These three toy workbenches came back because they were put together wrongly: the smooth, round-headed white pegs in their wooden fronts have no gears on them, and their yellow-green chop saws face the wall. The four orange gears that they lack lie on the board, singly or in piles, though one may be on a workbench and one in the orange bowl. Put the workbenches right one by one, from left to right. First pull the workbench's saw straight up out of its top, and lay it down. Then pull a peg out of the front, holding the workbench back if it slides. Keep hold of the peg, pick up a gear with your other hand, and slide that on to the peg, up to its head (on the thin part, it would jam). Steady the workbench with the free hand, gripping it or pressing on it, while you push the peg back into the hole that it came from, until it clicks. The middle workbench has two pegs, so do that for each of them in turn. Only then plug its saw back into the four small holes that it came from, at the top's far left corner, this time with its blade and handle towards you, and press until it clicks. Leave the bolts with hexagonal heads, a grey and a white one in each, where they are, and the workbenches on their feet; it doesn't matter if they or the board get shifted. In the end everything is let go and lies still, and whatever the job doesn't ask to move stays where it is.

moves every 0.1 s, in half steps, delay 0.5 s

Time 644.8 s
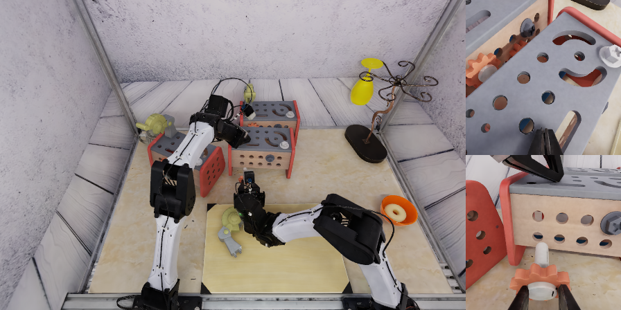C550 R509687379495520598600501505026 L513671415566566534556487418000

R502504506493502500490 L506484501507498500500
R498498507 L506484498507498500500
R499494508 L505486496
R497494510 L504486499
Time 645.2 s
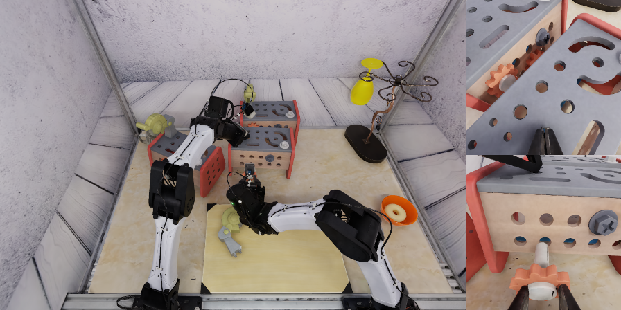C550 R513688383506528596600499494026 L513672419564564542558497418000

R497494510 L504484502
R499496506 L502488503
L501492502
L500494500
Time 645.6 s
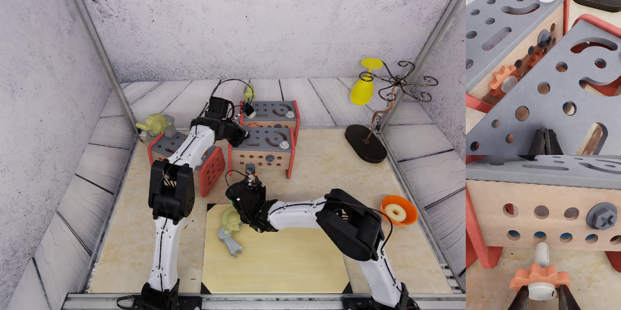C550 R514690383508532594600497493026 L513672419563564544558499419000

L500494500
L500496500
hold
hold
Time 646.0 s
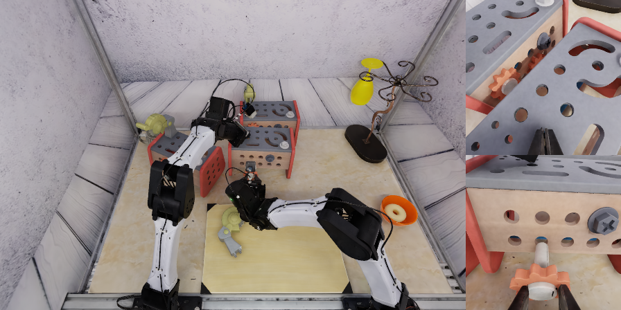C550 R513689384507532594600499493026 L513671419563563545558500419000

hold
R500502500
hold
R501502504
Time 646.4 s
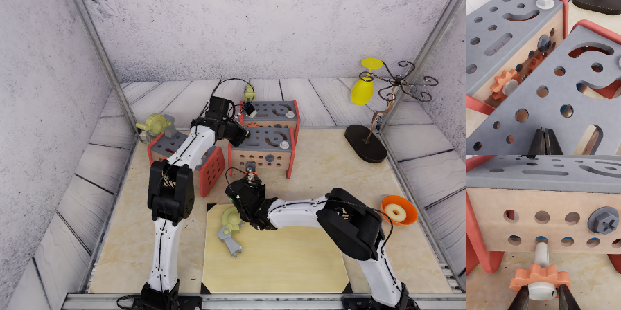C550 R513689384507532594600499493026 L513670419563562546558500419000

R500500507
R502502509
R501500512
R500498513
R498496514
R497496512
R497496510
R497496510
R497498510
R497496510
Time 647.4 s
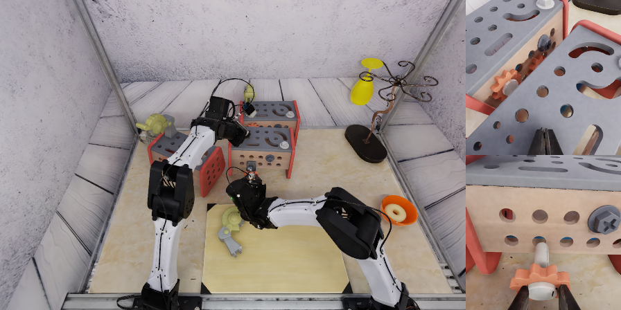C550 R514690386508533594600499492026 L513670419563562546558500419000

R497498510
R497496510
R497496510
R496496508
R499496508
R499496508
R499496508
R499496508
R498496507
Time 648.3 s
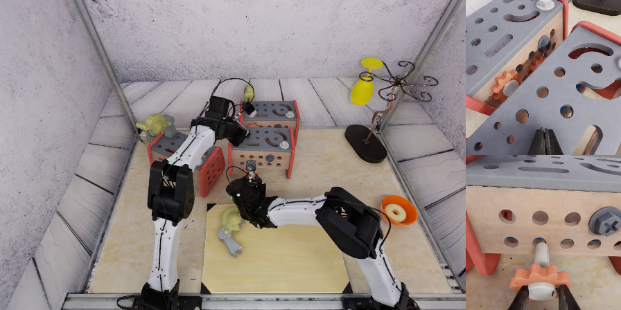C550 R514690386508533594600498492026 L513669419564562546558500419000

R498496507
R498496507
R498496507
R498496507
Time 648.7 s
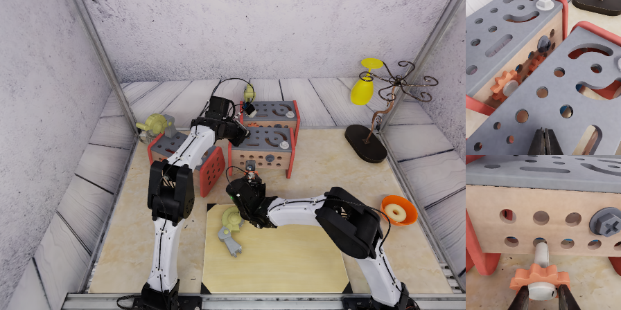C550 R514690386508533594600497493026 L513669419564562546558500419000

R498496507
R498496507
R496496505
R496496505
R498494504
R496496505
R498496507
R497496510
R498496514
R498496514
R498496517
R500496517
R500496517
R500496517502498506490
R500496517502498506490
R500496517500498507490
